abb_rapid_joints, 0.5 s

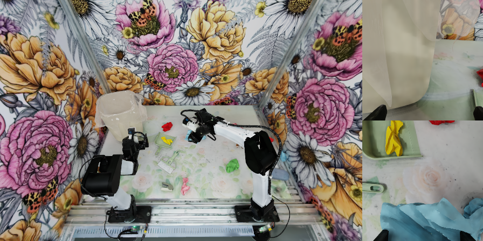R joints 32 116 89 -35 -13 -24, 400 -10 100, 27 44 -86, 86 -52 0, 65. L joints 2 92 20 56 -2 -2, 395 319 113, 96 6 -27, 6 -100 2, 94. Camera -128 56 880, 64 0 -77, 0 -100 -1
T_ROB_R: MoveAbsJ [31.7,116.2,89.5,-34.9,-13.3,-23.6], vmax, fine, tool0;
T_ROB_R: g_MoveTo 64.8;
T_ROB_L: MoveAbsJ [2.0,91.5,19.9,56.2,-1.9,-2.1], vmax, fine, tool0;
T_ROB_L: g_MoveTo 93.7;

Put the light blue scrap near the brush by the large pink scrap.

T_ROB_R: MoveAbsJ [22.6,119.3,97.8,-40.8,-14.9,-27.7], vmax, fine, tool0;
T_ROB_R: g_MoveTo 23.9;
T_ROB_L: g_MoveTo 93.8;
